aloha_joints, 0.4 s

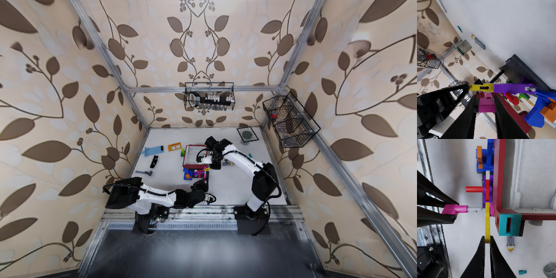R joints 40 95 83 -69 -9 -48, 237 -71 157, 2 23 -97, 100 -3 1, 8. L joints -85 87 34 15 -53 99, 168 -26 124, 83 -41 -37, 1 69 -73, 27. Camera -140 -64 896, 64 2 -77, 1 -100 -2
[-1.483, 1.515, 0.600, 0.269, -0.926, 1.725, 0.29, 0.694, 1.656, 1.443, -1.201, -0.164, -0.832, 0.08]

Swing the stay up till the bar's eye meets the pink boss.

[-1.483, 1.515, 0.600, 0.269, -0.926, 1.725, 0.00, 0.734, 1.719, 1.552, -1.293, -0.128, -0.789, 0.00]
